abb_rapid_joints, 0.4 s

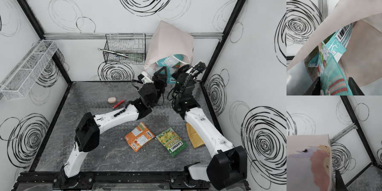R joints 17 76 66 18 39 27, 425 -285 430, 92 -38 11, -27 -81 -52, 4. L joints -57 126 110 33 -32 -82, 429 -172 395, 89 -39 24, -21 12 97, 44. Camera -128 -61 879, 64 0 -77, -1 -100 0
T_ROB_R: MoveAbsJ [16.6,76.4,66.3,18.4,39.1,26.8], vmax, fine, tool0;
T_ROB_R: g_MoveTo 4.3;
T_ROB_L: MoveAbsJ [-57.1,126.3,110.0,32.9,-31.6,-82.5], vmax, fine, tool0;
T_ROB_L: g_MoveTo 43.9;

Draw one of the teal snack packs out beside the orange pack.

T_ROB_R: MoveAbsJ [15.2,80.4,75.3,-0.2,39.5,33.9], vmax, fine, tool0;
T_ROB_R: g_MoveTo 1.5;
T_ROB_L: MoveAbsJ [-57.0,126.0,118.8,11.7,-34.6,-90.7], vmax, fine, tool0;
T_ROB_L: g_MoveTo 40.4;
